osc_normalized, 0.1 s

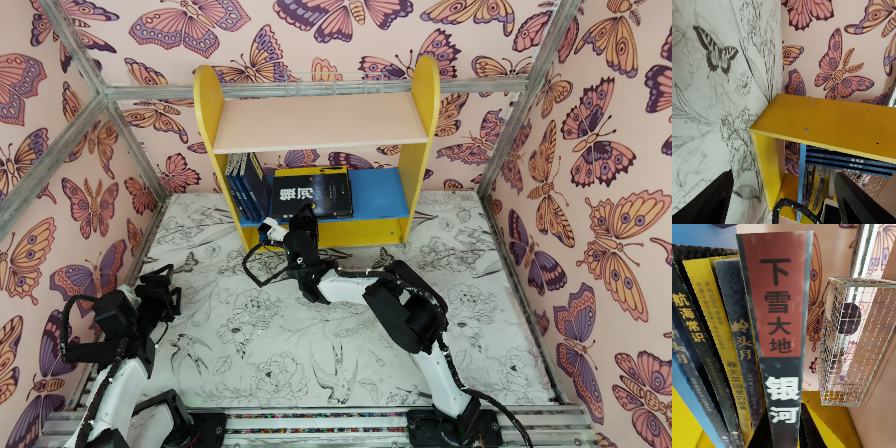R 466 22 217, 100 -7 1, 0 0 100, 17. L 301 353 155, 95 -8 -31, 31 -2 95, 75. Camera -130 -55 882, 64 0 -77, -1 -100 -1

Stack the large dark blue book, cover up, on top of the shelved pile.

[0.000, 0.000, 0.000, 0.000, 0.000, 0.000, 0.26, 0.000, 0.000, 0.000, 0.000, 0.000, 0.000, -0.60]
